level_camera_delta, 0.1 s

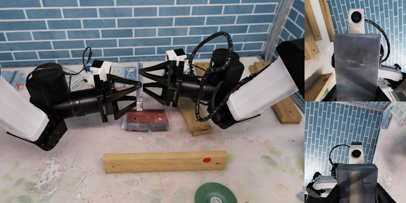R -9 366 494, -99 -5 15, -1 98 21, 51. L -26 374 454, 96 -4 26, 1 -98 -20, 51. Camera 561, 2 66 75, 100 -3 0

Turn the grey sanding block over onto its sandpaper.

R500500500500500500460 L500500500500500500459
